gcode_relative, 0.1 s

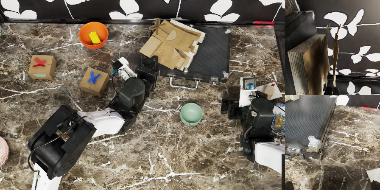R 386 -306 71, 89 0 -45, 4 -100 8, 93. L 477 -25 137, 92 -38 -9, 8 -5 100, 2. Camera -1 -3 939, 40 2 -92, 1 -100 -2

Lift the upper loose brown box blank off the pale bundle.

T2 G91 G1 X0.0 Y0.0 Z0.0 A0.0 B0.0 C0.0 S0.4
